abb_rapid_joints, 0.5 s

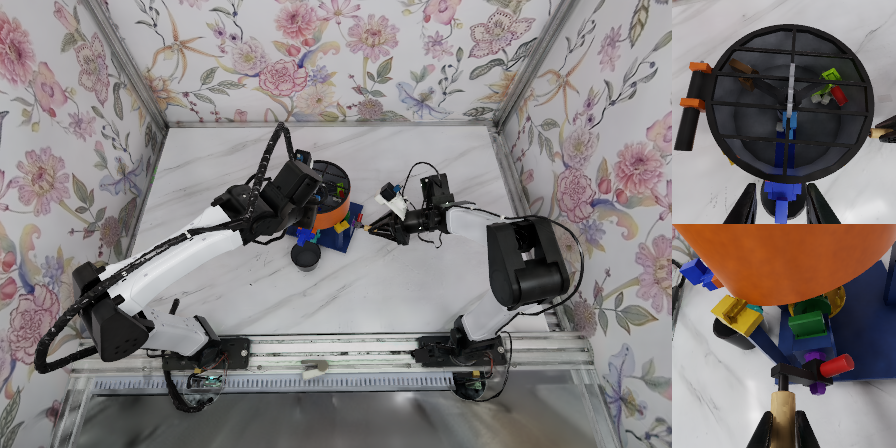R joints 10 94 45 -14 -57 -34, 290 -104 96, 9 87 -48, 89 -28 -36, 14. L joints -50 79 76 -50 -21 -25, 276 70 239, 63 -19 -75, -29 -96 0, 31. Camera -159 4 903, 50 -1 -87, -1 -100 0
T_ROB_R: MoveAbsJ [10.5,93.6,45.4,-13.7,-57.3,-34.1], vmax, fine, tool0;
T_ROB_R: g_MoveTo 13.8;
T_ROB_L: MoveAbsJ [-50.1,79.3,75.6,-49.6,-20.8,-25.3], vmax, fine, tool0;
T_ROB_L: g_MoveTo 31.2;

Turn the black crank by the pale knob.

T_ROB_R: MoveAbsJ [10.4,93.6,45.4,-13.6,-57.4,-34.4], vmax, fine, tool0;
T_ROB_R: g_MoveTo 0.0;
T_ROB_L: MoveAbsJ [-48.4,82.9,79.9,-54.8,-15.5,-22.9], vmax, fine, tool0;
T_ROB_L: g_MoveTo 30.3;
